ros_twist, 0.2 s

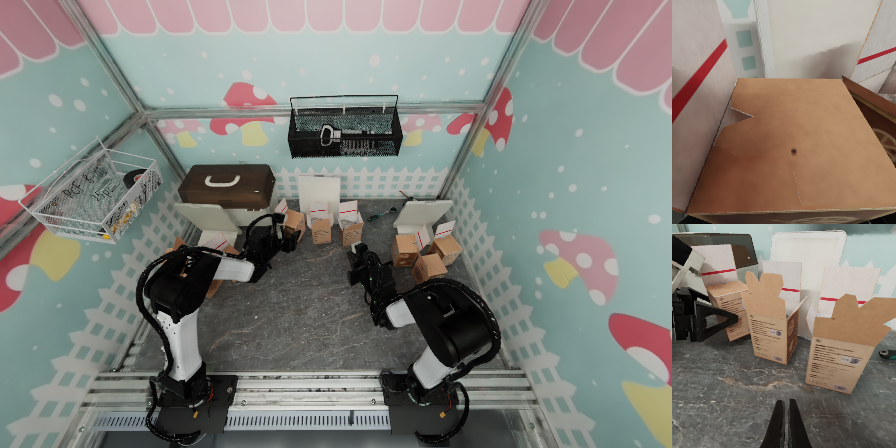R 368 -125 109, 86 47 -19, 48 -88 0, 2. L 506 101 73, 87 -38 -31, -40 -92 1, 70. Camera -55 -76 795, 63 0 -77, 0 -100 0

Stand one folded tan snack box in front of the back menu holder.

right_twist: {linear: {x: 0.004, y: 0.001, z: 0.007}, angular: {x: 0.01, y: -0.01, z: -0.01}}
right_gripper: {position: 0.002}
left_twist: {linear: {x: -0.004, y: -0.011, z: -0.045}, angular: {x: 0.03, y: 0.05, z: -0.01}}
left_gripper: {position: 0.063}
